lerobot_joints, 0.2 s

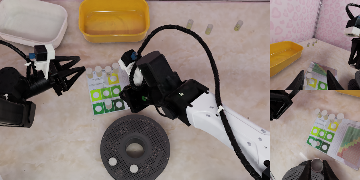R joints 38 95 67 -23 -14 12, 315 0 140, 31 57 -77, 57 -75 -33, 22. L joints -3 117 39 83 61 -17, 401 138 149, 45 -89 3, -87 -43 23, 42. Camera 20 -6 877, 38 -2 -92, -1 -100 2
{"right_j1.pos": 38.4, "right_j2.pos": 95.4, "right_j3.pos": 67.1, "right_j4.pos": -23.2, "right_j5.pos": -14.4, "right_j6.pos": 12.3, "right_grip.pos": 24, "left_j1.pos": -2.7, "left_j2.pos": 116.8, "left_j3.pos": 39.0, "left_j4.pos": 82.8, "left_j5.pos": 60.7, "left_j6.pos": -17.4, "left_grip.pos": 45}

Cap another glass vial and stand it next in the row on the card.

{"right_j1.pos": 36.8, "right_j2.pos": 102.8, "right_j3.pos": 78.9, "right_j4.pos": -27.7, "right_j5.pos": -20.3, "right_j6.pos": 21.0, "right_grip.pos": 0, "left_j1.pos": -2.7, "left_j2.pos": 116.8, "left_j3.pos": 39.0, "left_j4.pos": 82.8, "left_j5.pos": 60.7, "left_j6.pos": -17.4, "left_grip.pos": 45}
